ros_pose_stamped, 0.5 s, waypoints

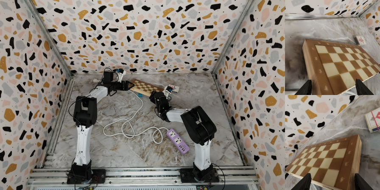R 485 -102 82, 89 9 -44, -22 -76 -61, 67. L 575 84 76, 41 -79 -46, -50 -62 61, 67. Camera -122 -4 964, 57 0 -82, -1 -100 -1
right_pose: {position: {x: 0.4850, y: -0.1018, z: 0.0822}, orientation: {x: -0.806, y: 0.268, z: -0.481, w: 0.217}}
right_gripper: {position: 0.0666}
left_pose: {position: {x: 0.5751, y: 0.0838, z: 0.0764}, orientation: {x: 0.843, y: -0.145, z: 0.312, w: 0.414}}
left_gripper: {position: 0.0667}

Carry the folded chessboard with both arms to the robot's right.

right_pose: {position: {x: 0.4779, y: -0.1212, z: 0.0752}, orientation: {x: -0.815, y: 0.274, z: -0.468, w: 0.202}}
right_gripper: {position: 0.0661}
left_pose: {position: {x: 0.5904, y: 0.1074, z: 0.0729}, orientation: {x: 0.849, y: -0.139, z: 0.321, w: 0.397}}
left_gripper: {position: 0.0664}
